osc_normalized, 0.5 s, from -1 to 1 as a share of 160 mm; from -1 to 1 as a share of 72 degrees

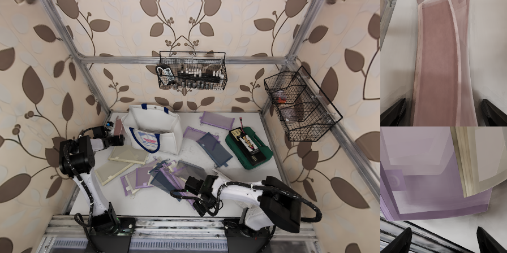R 88 -130 33, -2 -3 -100, 61 -79 1, 80. L 492 437 14, 69 2 -73, 3 -100 0, 93. Camera -122 -57 896, 63 1 -78, 1 -100 -1

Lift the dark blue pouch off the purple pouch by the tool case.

[0.069, 0.061, -0.043, -0.001, 0.000, 0.000, -0.71, -0.176, -0.040, 0.280, 0.000, 0.000, 0.000, -1.00]
